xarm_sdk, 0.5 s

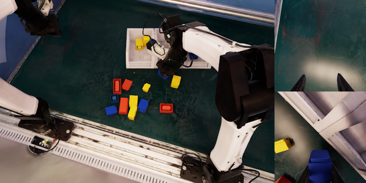R 329 -72 63, 7 14 -99, 88 -47 -1, 31. L 316 386 154, 32 7 -94, 25 -97 1, 52. Camera -87 -78 699, 42 13 -90, 28 -96 -1
right.set_servo_cartesian([328.8, -72.5, 63.4, -179.6, -9.2, 61.8])
right.set_gripper_position(274)
left.set_servo_cartesian([315.9, 385.7, 154.2, 179.2, -19.1, 14.7])
left.set_gripper_position(458)

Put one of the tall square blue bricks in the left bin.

right.set_servo_cartesian([356.1, -24.5, 140.8, -181.6, -13.5, 44.2])
right.set_gripper_position(0)
left.set_servo_cartesian([316.1, 386.0, 154.1, 179.3, -19.2, 14.8])
left.set_gripper_position(454)
